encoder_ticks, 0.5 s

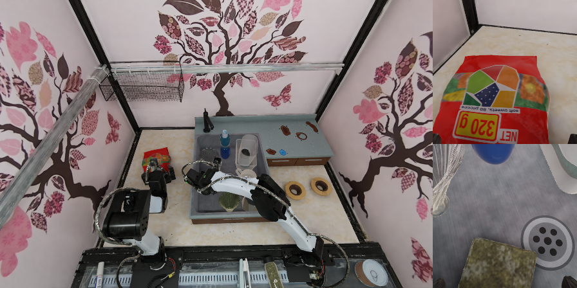R joints 60 137 110 -56 45 75, 347 55 52, 66 -27 -70, -33 -94 5, 90. L joints 0 92 20 52 -15 -4, 384 354 86, 90 29 -32, 29 -96 -4, 95. Camera -126 62 885, 64 -1 -77, -2 -100 -1
2726,3604,3303,1416,2555,2896,90,2053,3093,2278,2638,1874,2004,95

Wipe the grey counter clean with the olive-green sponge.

2719,3621,3278,1496,2540,2879,91,2053,3093,2278,2638,1874,2004,95
